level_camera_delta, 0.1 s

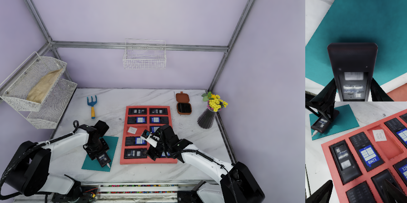R 4 756 324, -64 72 28, 41 1 91, 81. L -272 830 305, -1 100 -3, 76 3 65, 55. Camera 862, 3 76 65, 100 -3 0

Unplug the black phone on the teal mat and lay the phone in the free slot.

R500500500500500500498 L500497499502537499486
